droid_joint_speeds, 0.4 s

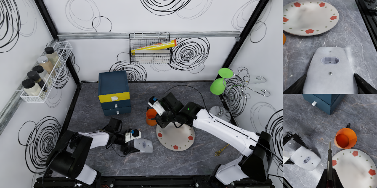R joints 46 88 78 -47 2 2, 277 -23 213, 40 37 -84, 69 -73 1, 9. L joints -21 88 28 -4 51 53, 202 89 55, -1 -82 -57, -100 -4 8, 81. Camera -119 74 886, 64 -1 -77, -1 -100 1

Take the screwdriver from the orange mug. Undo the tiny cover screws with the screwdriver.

[0.03, 0.01, 0.03, -0.04, 0.02, 0.00, 0.97, -0.01, 0.02, -0.02, 0.05, -0.02, -0.02, 0.20]
